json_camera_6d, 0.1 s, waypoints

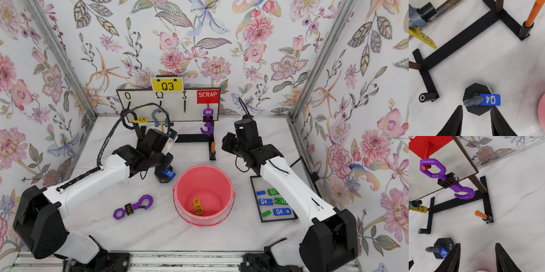R 96 22 813, -26 -16 95, 89 34 30, 41. L -156 79 839, 15 2 99, 84 52 -14, 35. Camera 880, 1 -64 -77
{"right": {"position": [0.096, 0.022, 0.813], "rotation": [0.369, -0.928, -0.057, 0.894, 0.338, 0.296], "gripper": 0.041}, "left": {"position": [-0.156, 0.079, 0.839], "rotation": [0.517, -0.854, -0.061, 0.842, 0.520, -0.143], "gripper": 0.035}}

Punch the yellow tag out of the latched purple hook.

{"right": {"position": [0.099, 0.031, 0.829], "rotation": [0.387, -0.922, -0.023, 0.916, 0.382, 0.124], "gripper": 0.041}, "left": {"position": [-0.176, 0.109, 0.833], "rotation": [0.602, -0.798, 0.022, 0.783, 0.585, -0.211], "gripper": 0.035}}
